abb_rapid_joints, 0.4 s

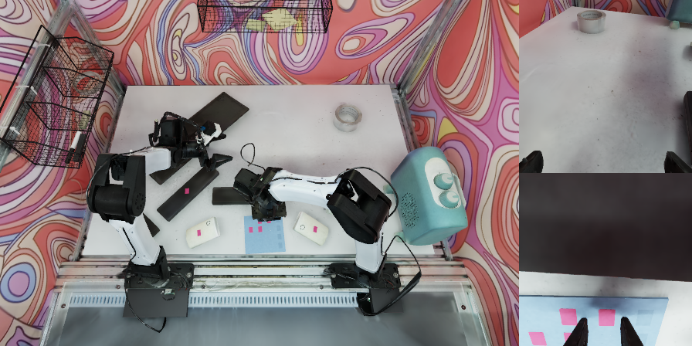R joints 58 110 71 -52 0 53, 178 -21 24, -1 -1 -100, 8 -100 1, 24. L joints -6 107 54 8 61 40, 389 118 110, 27 -90 -34, -95 -30 2, 86. Camera -142 -2 945, 46 1 -89, 0 -100 -1
T_ROB_R: MoveAbsJ [58.0,110.0,71.2,-52.4,-0.4,52.6], vmax, fine, tool0;
T_ROB_R: g_MoveTo 24.1;
T_ROB_L: MoveAbsJ [-6.4,106.7,54.5,7.6,60.7,39.7], vmax, fine, tool0;
T_ROB_L: g_MoveTo 85.8;

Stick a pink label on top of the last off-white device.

T_ROB_R: MoveAbsJ [58.3,110.1,69.8,-51.0,-0.5,53.1], vmax, fine, tool0;
T_ROB_R: g_MoveTo 24.0;
T_ROB_L: g_MoveTo 86.1;
